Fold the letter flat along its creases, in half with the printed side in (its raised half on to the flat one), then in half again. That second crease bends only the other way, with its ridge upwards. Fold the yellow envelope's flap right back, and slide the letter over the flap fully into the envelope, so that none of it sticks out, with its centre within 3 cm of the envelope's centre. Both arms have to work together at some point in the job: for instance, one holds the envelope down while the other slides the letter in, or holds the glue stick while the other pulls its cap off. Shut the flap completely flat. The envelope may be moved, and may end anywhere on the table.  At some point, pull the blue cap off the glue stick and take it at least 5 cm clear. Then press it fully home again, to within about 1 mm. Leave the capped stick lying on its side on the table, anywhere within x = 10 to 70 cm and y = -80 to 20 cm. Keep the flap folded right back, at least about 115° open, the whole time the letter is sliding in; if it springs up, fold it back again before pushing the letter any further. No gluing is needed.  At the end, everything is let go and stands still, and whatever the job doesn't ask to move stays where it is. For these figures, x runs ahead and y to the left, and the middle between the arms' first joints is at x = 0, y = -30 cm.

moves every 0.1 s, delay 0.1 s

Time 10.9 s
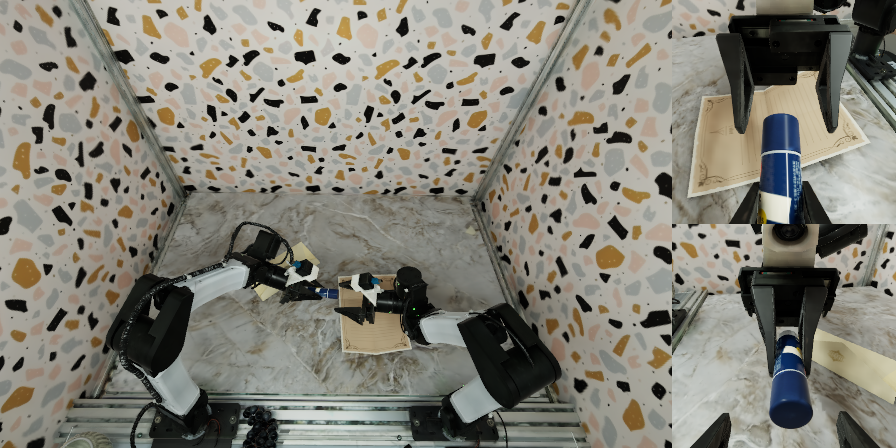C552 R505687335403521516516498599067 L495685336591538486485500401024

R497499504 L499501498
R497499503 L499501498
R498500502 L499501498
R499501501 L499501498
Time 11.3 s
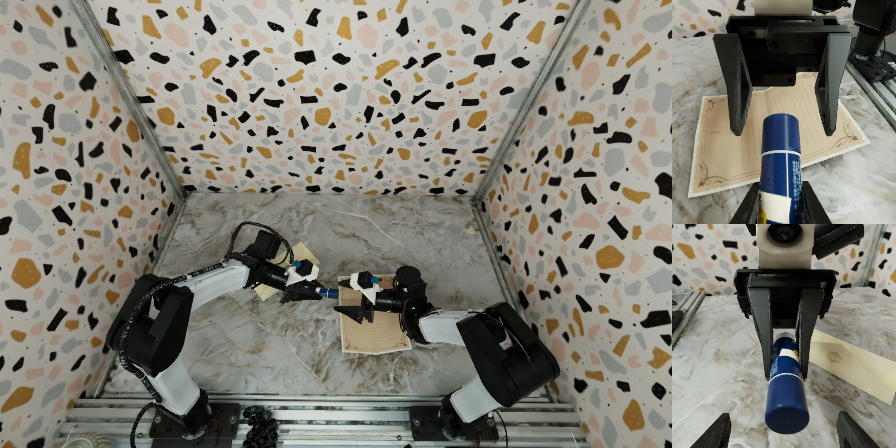C552 R504687336404521517517498599067 L495685336591538486485499401024

hold
hold
hold
hold
R498499500500500500471
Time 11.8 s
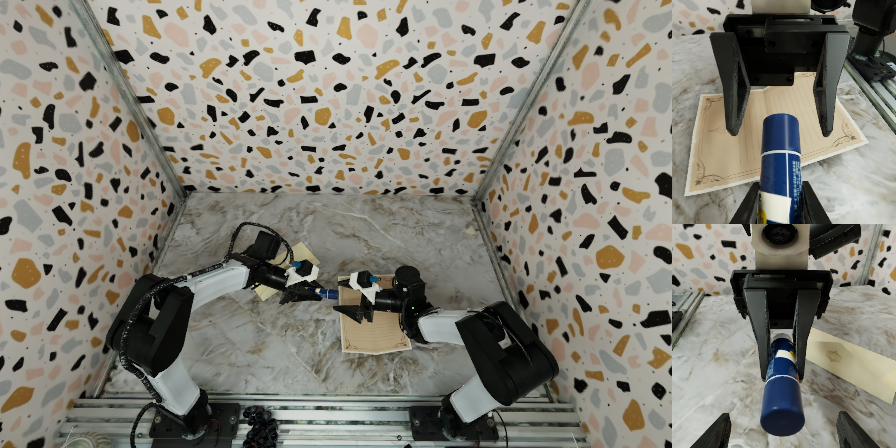C552 R504687336404521517517499599067 L495685336591538486486498401024

R496499500500500500471
R495499500500500500485
R495500500
R495500501
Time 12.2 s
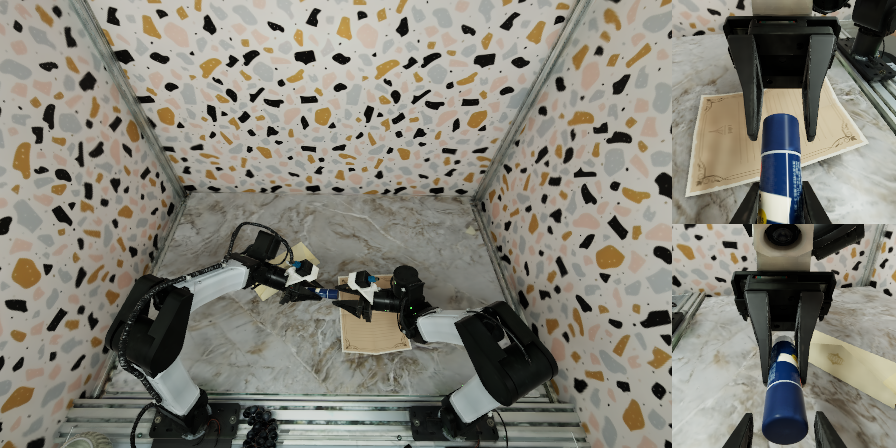C552 R503686336404521517517499599039 L495685336591538486486499401024

R495500501
R497499501500501500462
R499499501500501500462
R500499500500500500477
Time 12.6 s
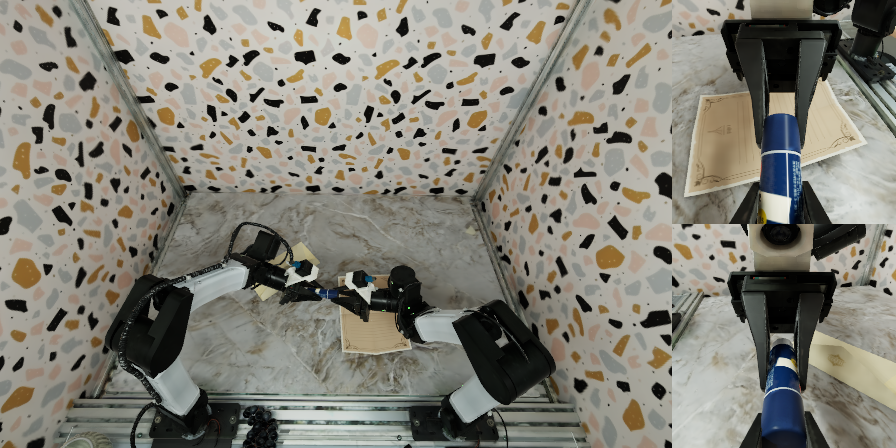C552 R501687336404521517517499598024 L495685336591538486486498401024

R500499500500500500477
R500499500500500500477
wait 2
R504499499 L496501502
R508498498 L492502502
R516497497 L484504503
R523495495 L477505505
R535493492 L466507507
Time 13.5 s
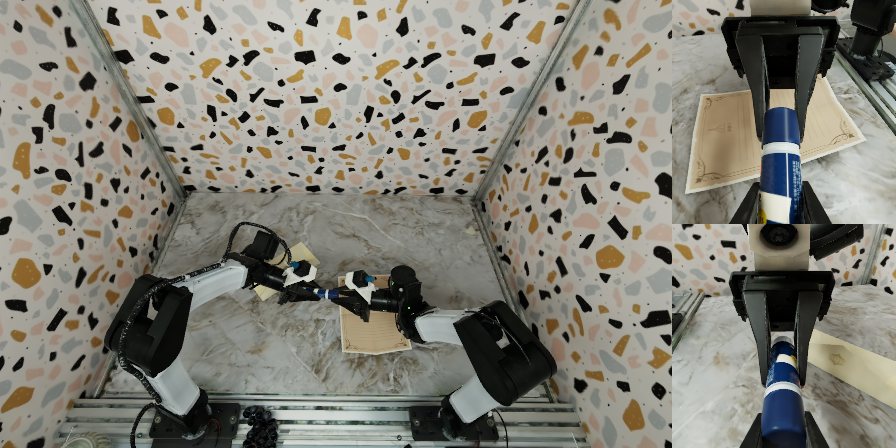C552 R503686336404521517518500598024 L492685336592538487486499401024

R539493487 L465507504
R532499484500496499490 L474505501500504499490
R519505483498495499490 L486504497499505498490
R508510484496495499490 L497502493498505498490
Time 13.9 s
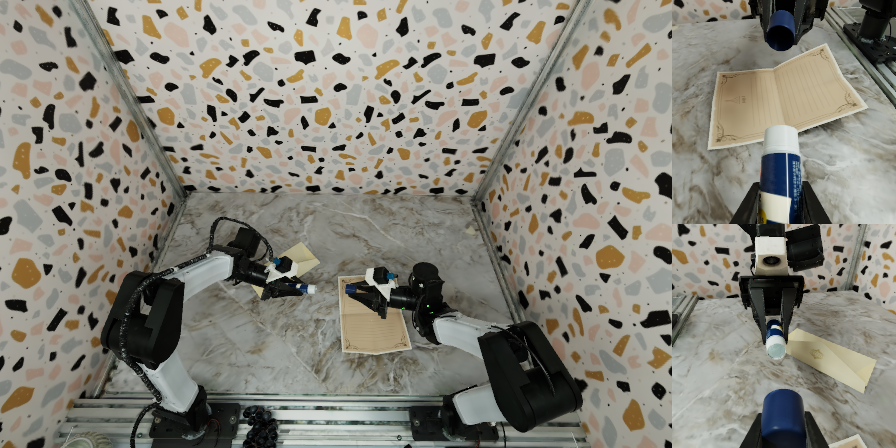C552 R513681337404519522521496598024 L481687340591541490489501401024

R496513488496496499490 L510499493498504497490
R489512492497497499490 L517497495498503497490
R485513494498497499490 L521496496498502497490
R488511499 L520496495498502497490
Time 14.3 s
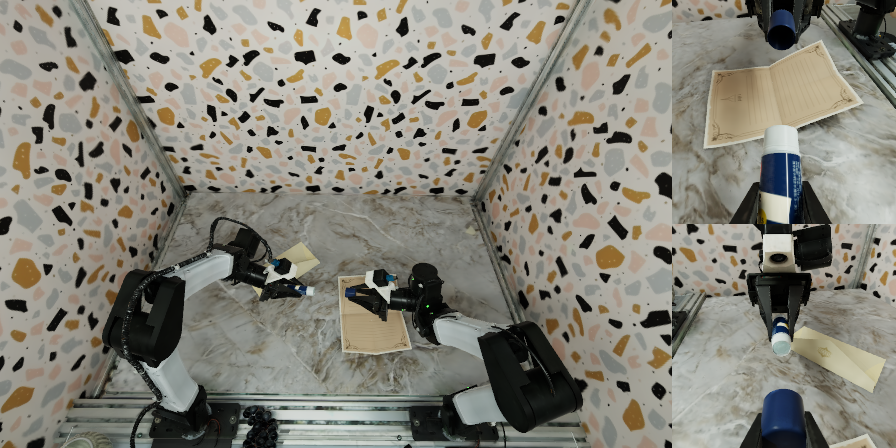C552 R512683335404521517517498598024 L482687339591541489487501401024

R491506502 L517496495498501497490
R492502504 L514495497498500498490
R491500504 L514495497
R492501504 L514495497
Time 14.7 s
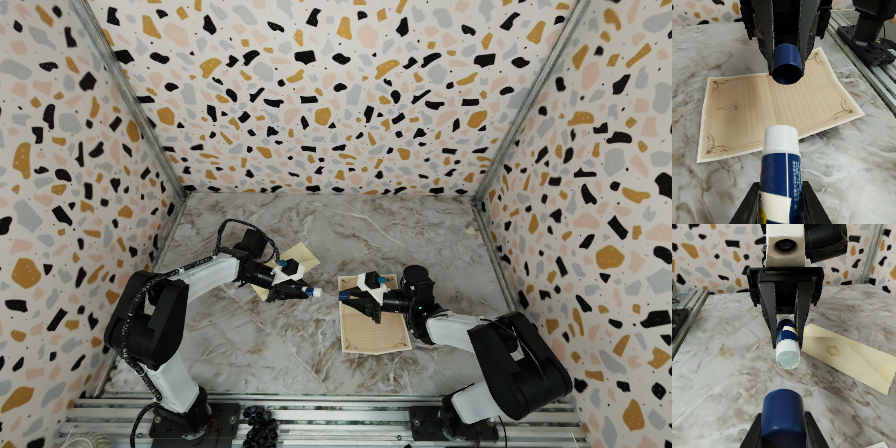C552 R508686335404522516516499599024 L486687338591540488487500401024

R492501504 L513496497
R492502503 L513497497
R494501503 L510498497
R498501502 L507499498
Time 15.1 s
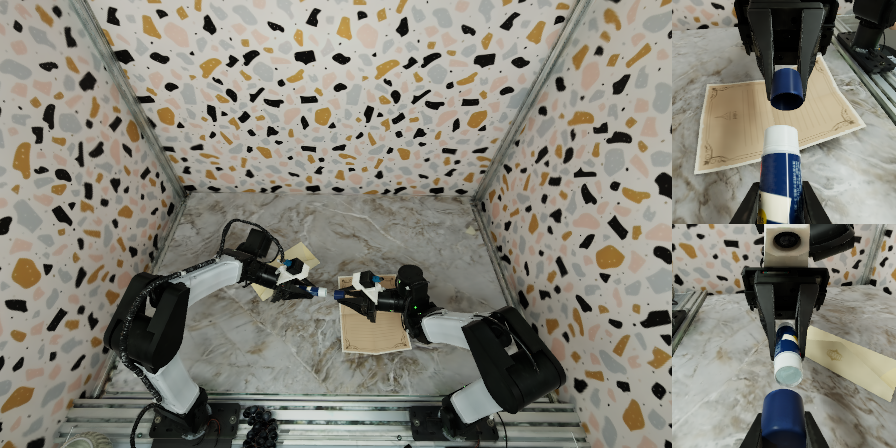C552 R505686335404522516516499599024 L489686337591539487487499401024

R500500502 L504500499
L503501499
L503501498
L503501498
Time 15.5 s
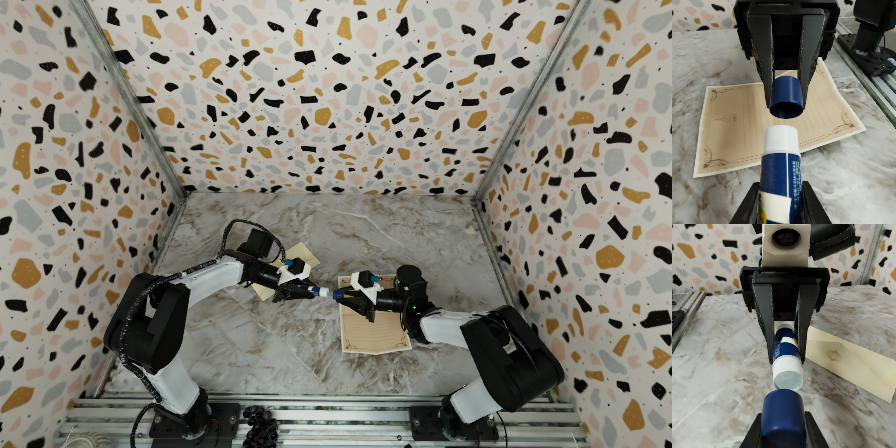C552 R505686336404522517517499599023 L490686337591539487487498401024

L503501498
L502500499
hold
hold
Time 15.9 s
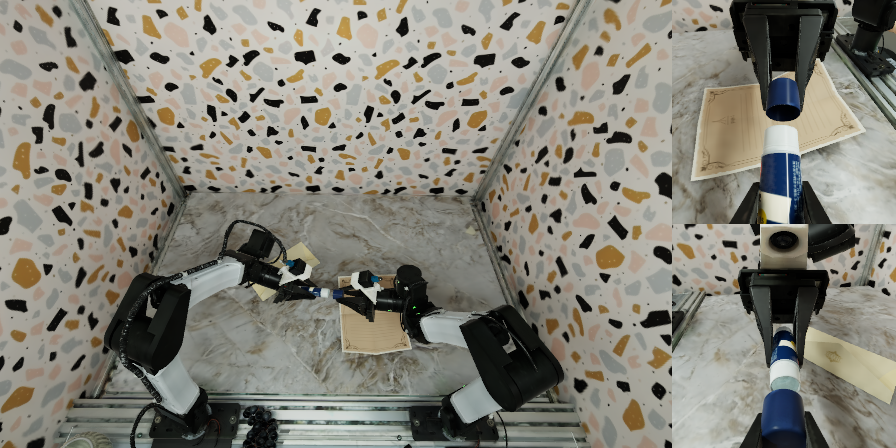C552 R505686336404521517517498599023 L491686337591538487486498401024

hold
R500501501 L501500500
R498502501 L502500499
R496502502 L504499499
R495501502 L505499499
R493499501 L506499500
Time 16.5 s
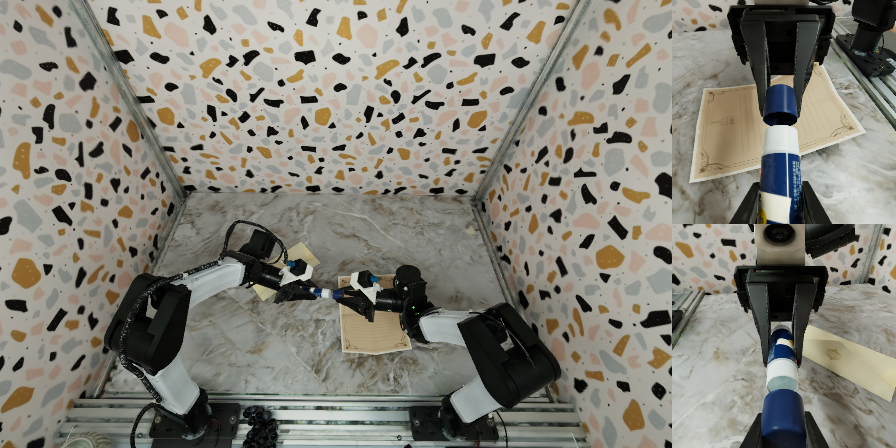C552 R504687336404522517517499599023 L491686336591539487486498401024

R493498501 L506499500
R492500501 L507498499
R491501502 L508497499
R490501502 L509497499
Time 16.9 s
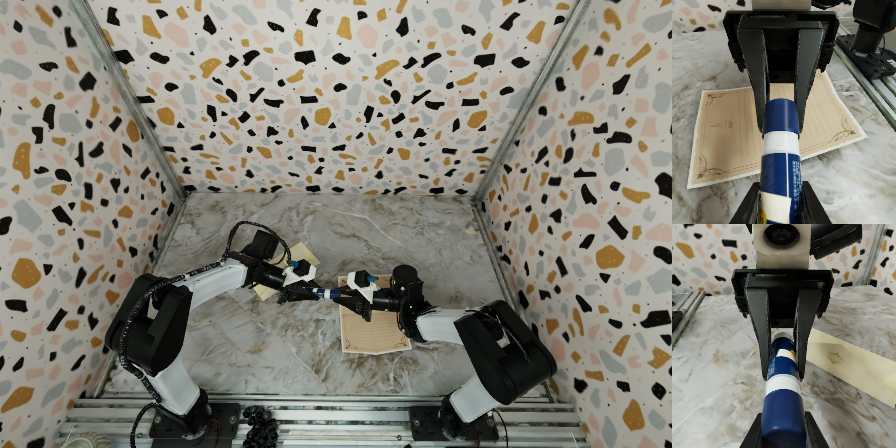C552 R502687336404521516516499599023 L493685336591539486486498401024

R490501503 L509497500
R492501502 L508497500
R493500501 L508497500
R495499501 L506497500
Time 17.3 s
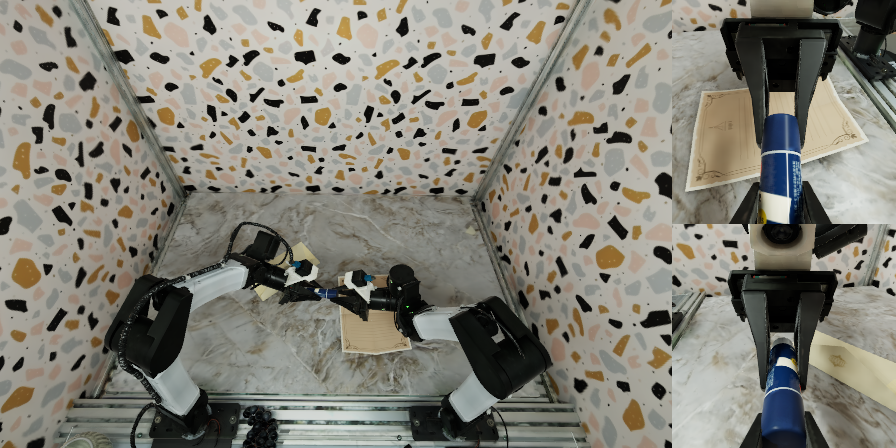C552 R501687337403521516516499599023 L494686336591539487487498401024

R495499501 L506497500
R495499501 L507497500
R495499501 L506497500
R495499501 L506497500
R495499501 L506497500
R495499501 L506497500
R495499501 L506497500
R495499501 L506497500
R495499501 L506497500
R495499501 L506497500
R495499501 L506497500
R497499500500501500526 L506497499
R499498500500501500526 L506497499
R502498499500500500521 L506497499
R507497499 L500498503
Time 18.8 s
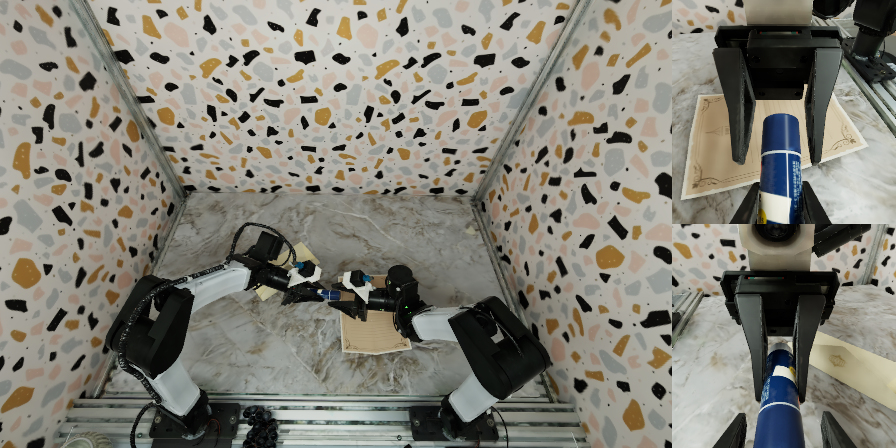C552 R500687337404521517517499599048 L497685335591539486485498401024

R520491497 L490502506
R532486493 L484505506
R534485491 L483505505
R535488487498500501500 L480517499500500503490
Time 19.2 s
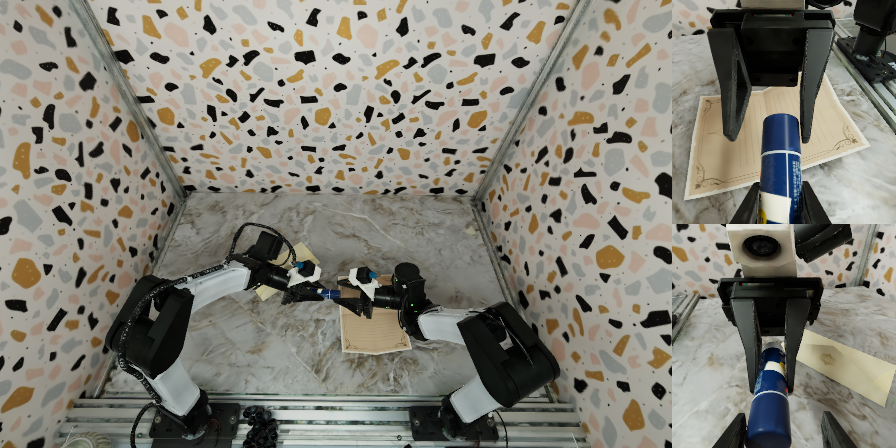C552 R505684338404520520520498598048 L495685336591539487486499401024

R535494486493502502500 L477529493500502505490
R536496486490503503500 L474537490500502507490
R534494491489506504532 L472546487499501510490
R530493494488507506532 L473551485498501511490
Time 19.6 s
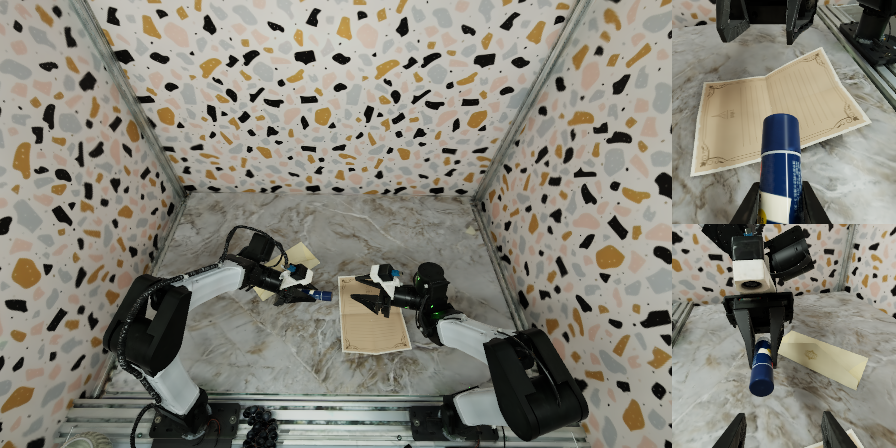C552 R516679338405518526526499596055 L490690336590542489487503401024

R527495495486508507517 L474553485498501512490
R530494498484511508500 L478552488498501510490
R533490500485514510500 L481551490498501508490
R536486502485516511500 L487546493498501505490
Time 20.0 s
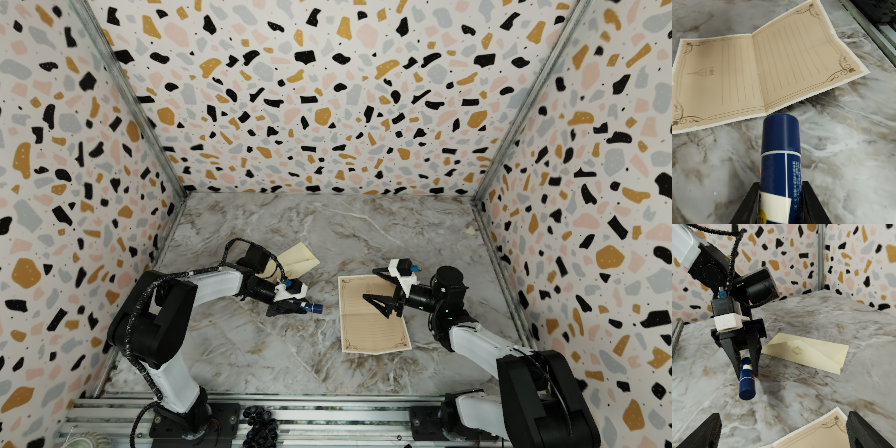C552 R526675340408515536538512592079 L484703332586551489486501401024

R537487503484517511500 L491541496499501503490
R526493502487512508500 L494529498
R523498501486511508500 L495518498500501501524
R522504501485511508500 L495512497499501501524
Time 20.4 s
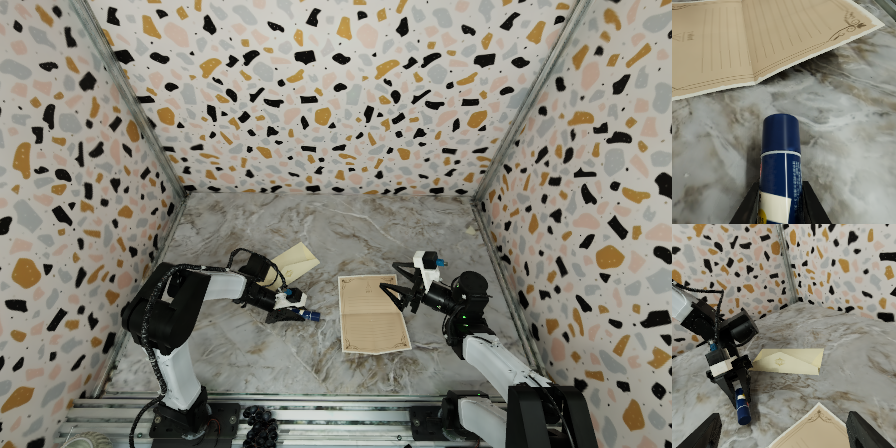C552 R536669342414509550550524583079 L482712332584553489486501401026

R524504502486512508500 L495510496498500501520
R519504500489509506500 L495510495496500501500
R515505499490507506500 L495511494496500501500
R513507499490506505500 L495510494496500502500
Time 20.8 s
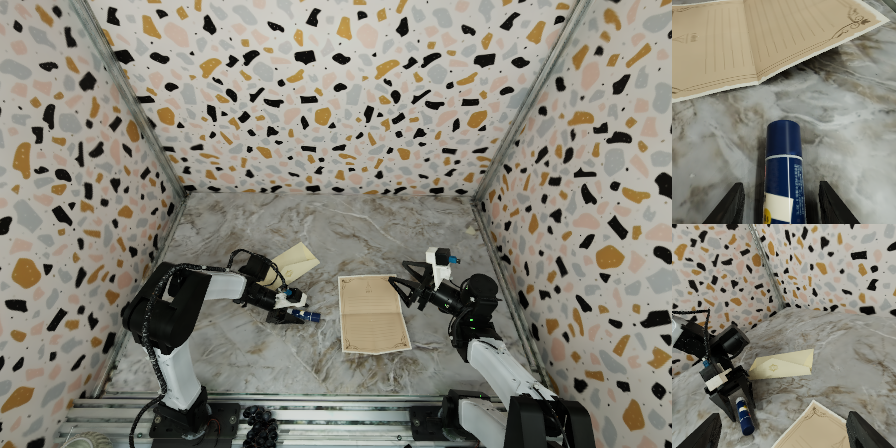C552 R541667343418508557556534575079 L482713332584553489486503401047

R514506499491507505500 L496507494496500501500
R513506498492506504500 L498503496
R512505498493506504500 L499502497
R512506498493505504500 L499501498
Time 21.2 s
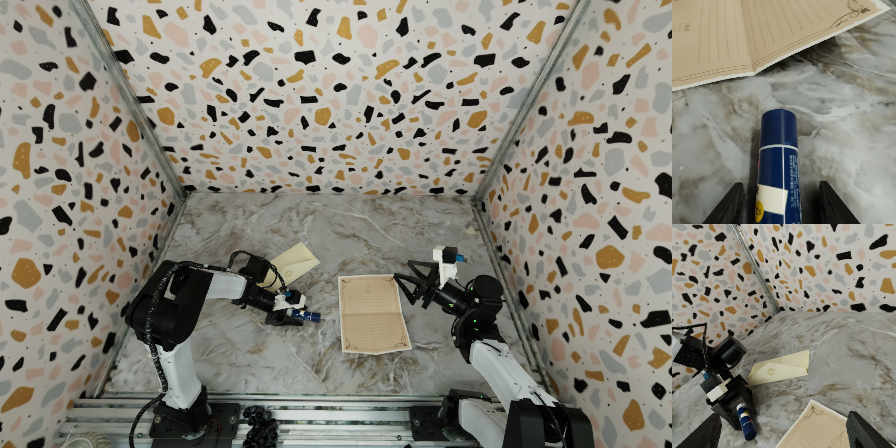C552 R544666344421508561559541570079 L481715332584554489486501401047

R511507498493505504500
R510507498494504503500
R506507497496503502500
R504508496497502501500
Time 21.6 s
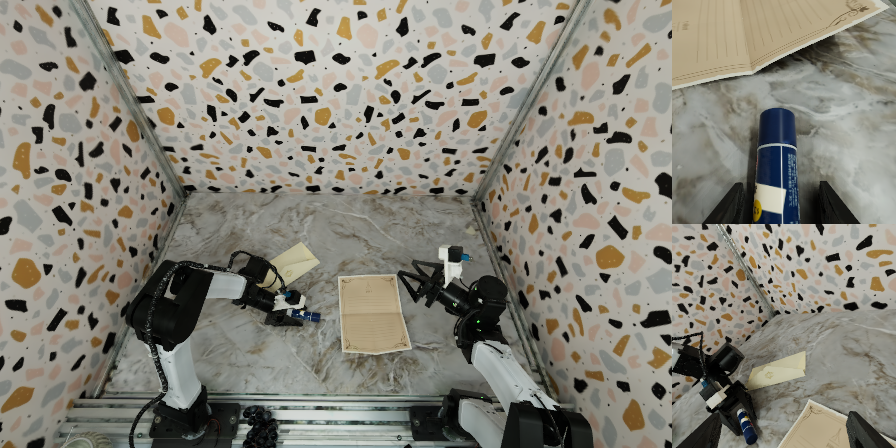C552 R547666345424508564560546566079 L481715332584554488485501401047

R503507495497502501500
R503507495
R503507495
R502506497
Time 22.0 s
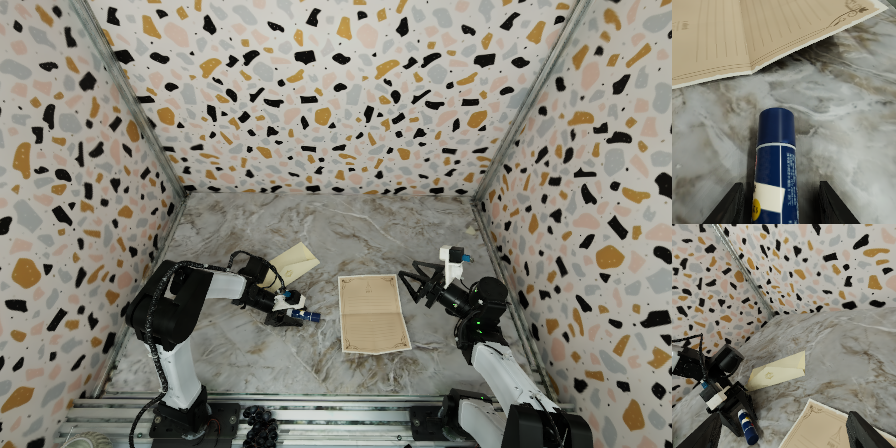C552 R547666344424508565560547565079 L481715332584553488485501401047

R502505498
R501503499
hold
hold
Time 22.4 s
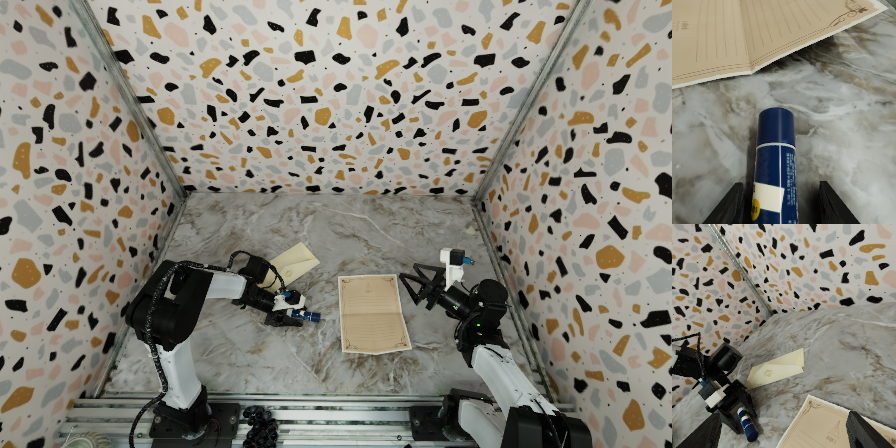C552 R548667344425509565561548563079 L481715331584553488485501401047

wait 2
R509497503497504503500 L498486500
R518495506494508507500 L495471501
R521494507493510508500 L494464502
R522494507492510510500 L492454510502498501500
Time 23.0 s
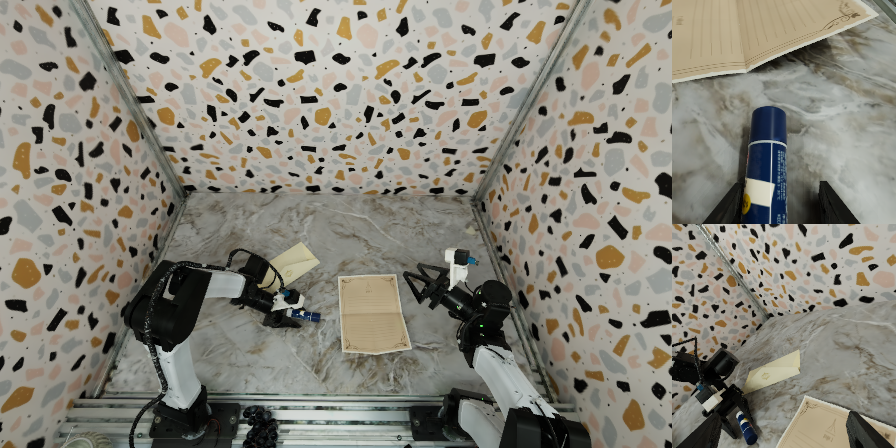C552 R551667344428508569562552558079 L480713330583554486486495401047

R523494508491511511500 L490450515501497501500
R523494508491510510500 L489454515499496502500
R526493509490512512500 L484459518494493504500
R529491511489513514500 L481463520489490507500
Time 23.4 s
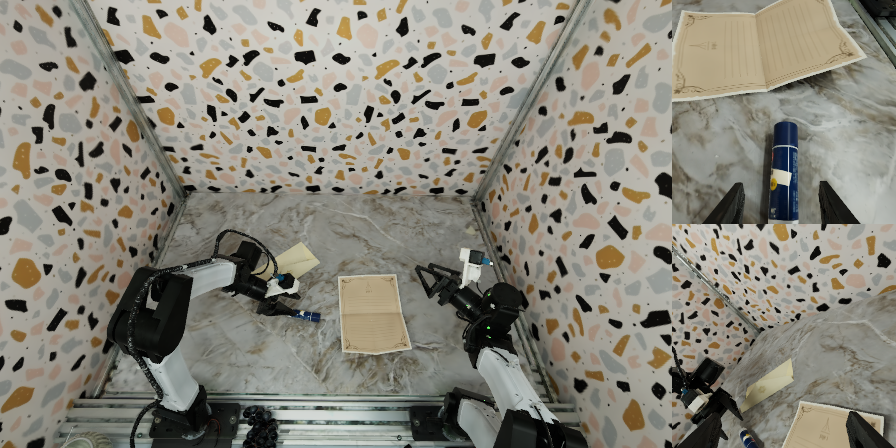C552 R559667346436508576562564545079 L477700335583554488491492401047

R533489513489515516500 L479469525486487508500
R535487514489516517500 L479475526483485509500
R535486514490516518500 L480488524480485510500
R536487514489516518500 L481496524478484511500
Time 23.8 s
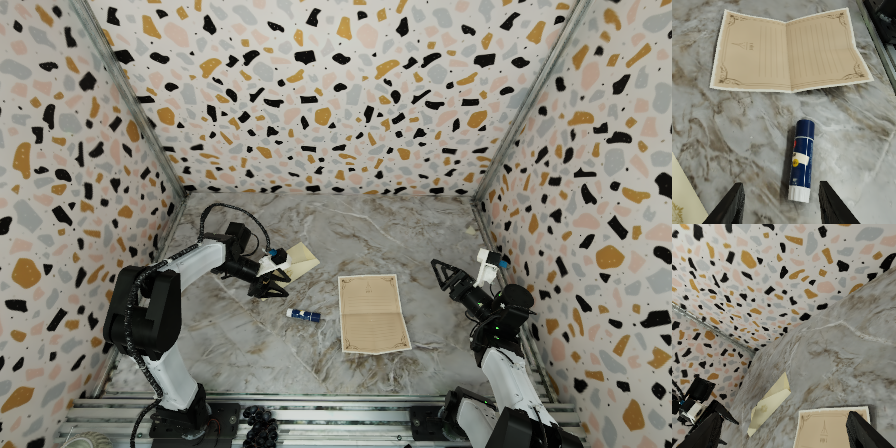C552 R569666348448510585557578526079 L472691345581558491504479402047

R536488515489515518500 L482501525479484511500
R536489515489515518500 L483502526480484510500
R536491515489516519500 L483505528481484510486
R535492514489516519500 L484508529481484510486
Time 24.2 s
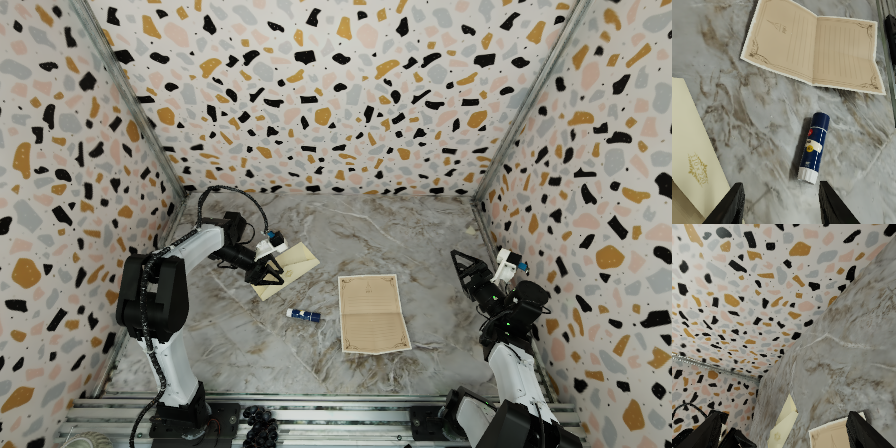C552 R580665351460512591544589507079 L467692354577563490522459411044

R534492513490515517500 L485509527482485510493
R531492512491513515500 L487508523484486509500
R526492511492511512500 L488506519487488509500
R517493509495507508500 L492502513492492507500
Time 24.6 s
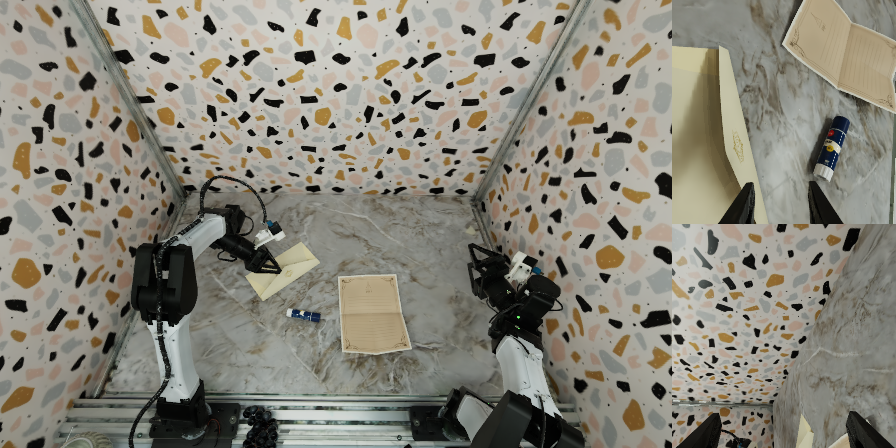C552 R589664354472517595528596491079 L463697364573567489538446425034

R510493506498504504500 L493500512494493506500
R505493505 L493500511495494505500
R504491505 L493501512496494504500
R503490505 L493501512497495504500
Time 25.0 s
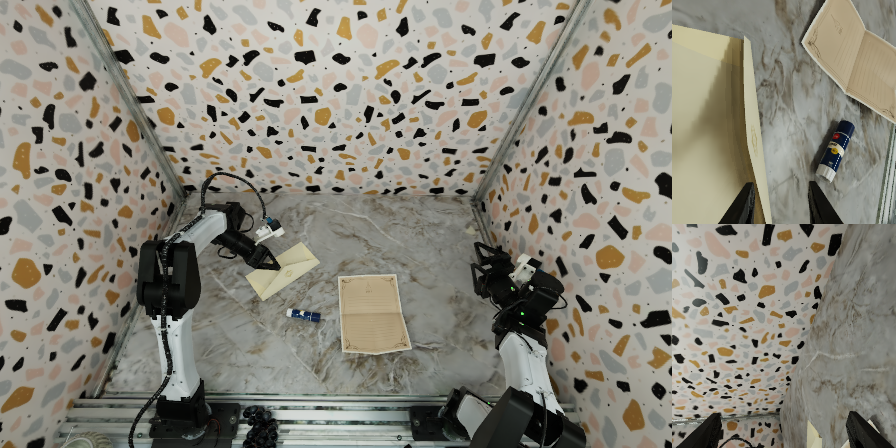C552 R592665355476520595521597485079 L461698367571569487546441433034

R503489505 L493501512497495504500
R503490504503500498500 L494500512497496504500
R502493503 L494500512497496504500
R501496501 L495499509499497504500
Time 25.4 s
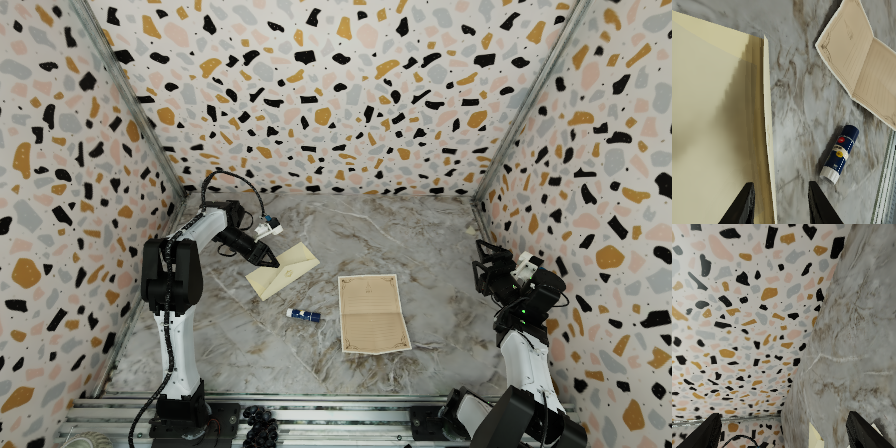C552 R592663356476519595521597486079 L460700370570570487550439439034

R500496501 L496498506500498503500
R500496501 L497497504502499503500
R500496501 L498496504502500502500
R500497500 L498496505503500502500
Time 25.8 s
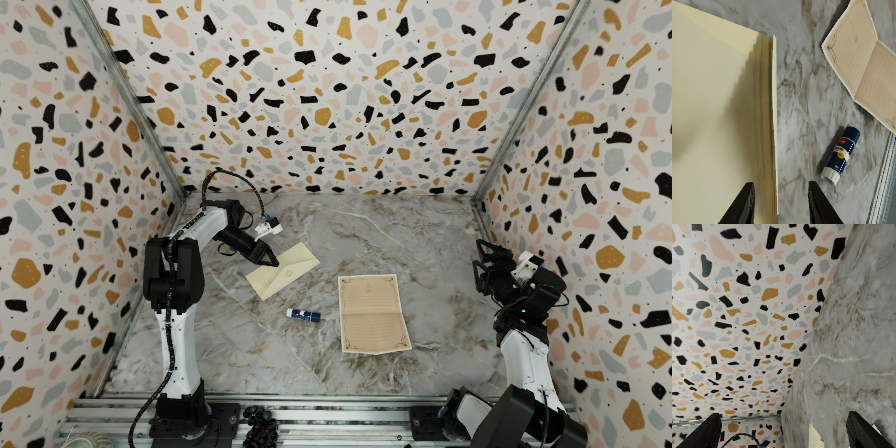C552 R593663356476519595521597486079 L460701371569571486552438442034

L498496505503500502500
L498497504503500502500
L499497504
L499497503
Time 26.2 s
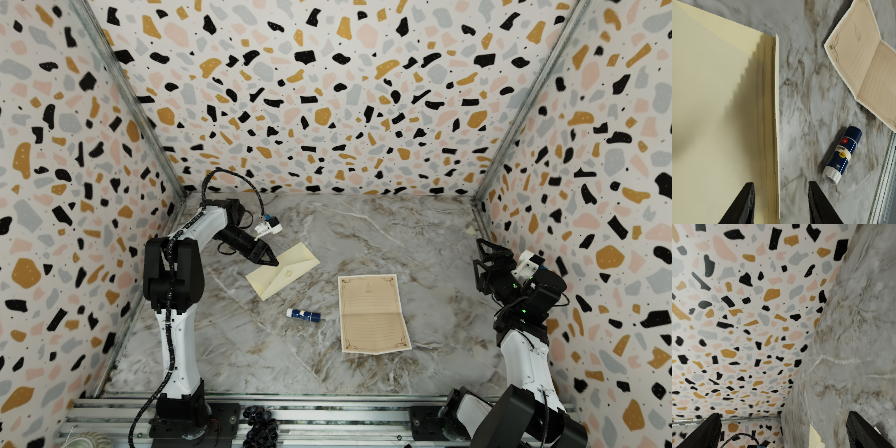C552 R593663356476518595522597487079 L459700371568572486553439441034

L500497503
L500497502
L501497502
L501497502
L501497501
